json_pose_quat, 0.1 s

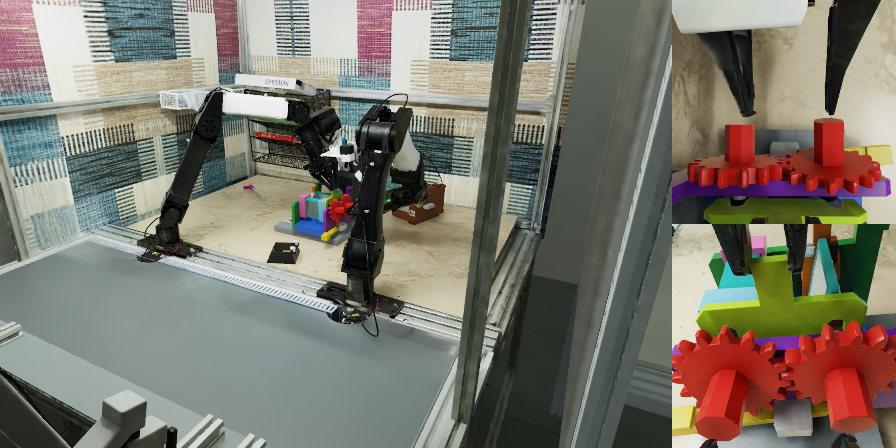R 302 -143 101, -2 92 -39, 99 -3 -12, 57. L 305 -68 162, -2 -52 -86, -100 3 0, 17. Camera -864 -705 576, 82 44 -37, 47 -88 0
{"right": {"position": [0.302, -0.143, 0.101], "rotation": [0.418, -0.621, -0.556, -0.361], "gripper": 0.057}, "left": {"position": [0.305, -0.068, 0.162], "rotation": [0.193, 0.670, -0.692, 0.187], "gripper": 0.017}}

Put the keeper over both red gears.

{"right": {"position": [0.304, -0.136, 0.103], "rotation": [0.424, -0.622, -0.554, -0.356], "gripper": 0.058}, "left": {"position": [0.304, -0.073, 0.163], "rotation": [0.197, 0.668, -0.690, 0.195], "gripper": 0.001}}
